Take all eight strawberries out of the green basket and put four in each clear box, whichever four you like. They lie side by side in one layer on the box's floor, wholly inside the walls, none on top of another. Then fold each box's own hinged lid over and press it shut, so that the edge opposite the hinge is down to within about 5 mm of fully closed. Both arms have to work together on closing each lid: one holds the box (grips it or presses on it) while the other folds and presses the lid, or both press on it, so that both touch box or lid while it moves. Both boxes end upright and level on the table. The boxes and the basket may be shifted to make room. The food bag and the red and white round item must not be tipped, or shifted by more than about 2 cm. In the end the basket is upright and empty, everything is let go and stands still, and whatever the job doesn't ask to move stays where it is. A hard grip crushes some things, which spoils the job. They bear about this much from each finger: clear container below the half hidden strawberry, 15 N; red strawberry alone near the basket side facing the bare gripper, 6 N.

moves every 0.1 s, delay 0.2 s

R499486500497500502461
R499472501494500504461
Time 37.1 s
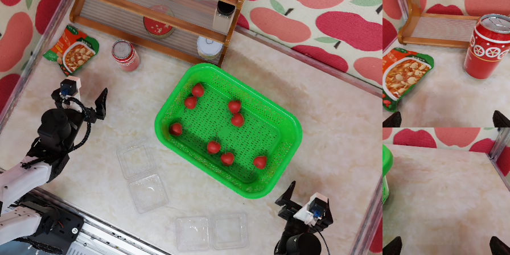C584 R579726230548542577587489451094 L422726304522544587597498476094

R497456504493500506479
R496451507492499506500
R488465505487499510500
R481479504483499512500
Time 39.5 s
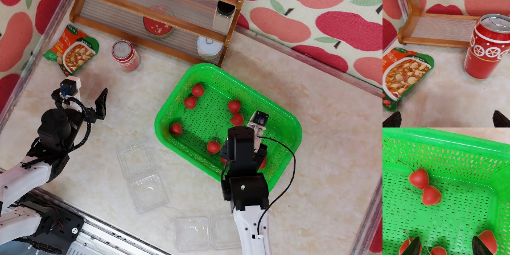C584 R532718266522585547592498460055 L422726304522544587597498476094

R490510513
R494508509
R496506508500503499500
R497505508501503499500
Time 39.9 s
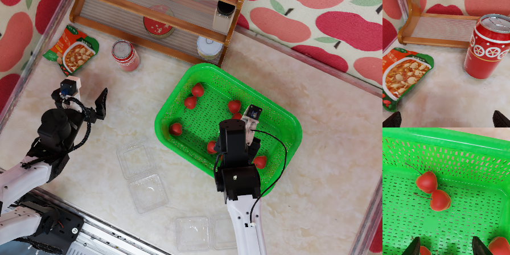C584 R529721270522586547591499459055 L422726304522544587597498476094

R497505510501503499500
R496506510
R497506511
R497506511
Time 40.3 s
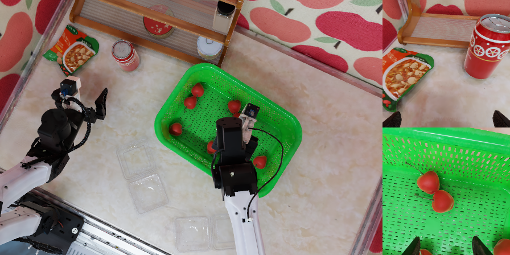C584 R528723271522586546591499458055 L422726304522544587597498476094

R497504509
R498502508
R499500506
R499499506
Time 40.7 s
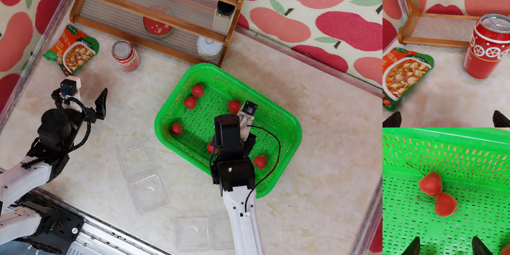C584 R527725273522586546591499458055 L422726304522544587597498476094

R500499505
R500500505
R500500504
R500501502
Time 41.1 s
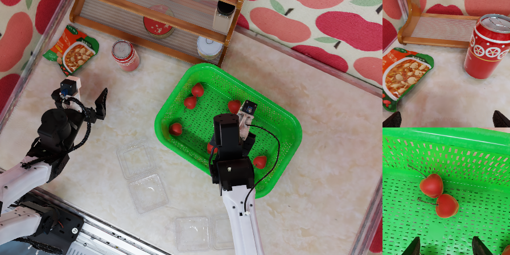C584 R527725274523586546591499458055 L422726304522544587597498476094

hold
hold
hold
R502510504
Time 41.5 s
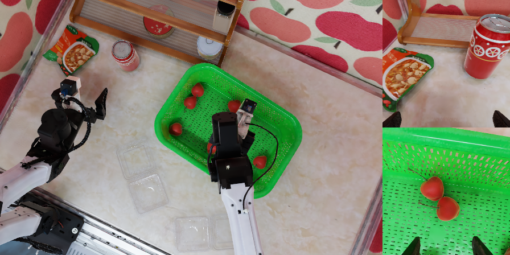C584 R527725275524585547590498457055 L422726304522544587597498476094

R505519509
R507526512
R509528514
R509523515
R510518516
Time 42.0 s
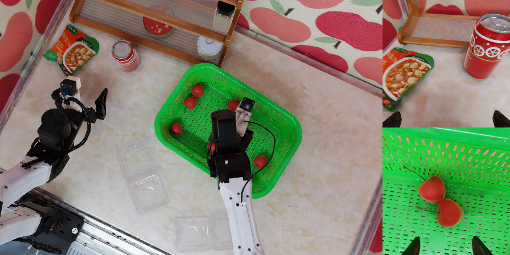C584 R527731276524586545590497457055 L422726304522544587597498476094

R511513516
R510513515
R507508511
R506504507
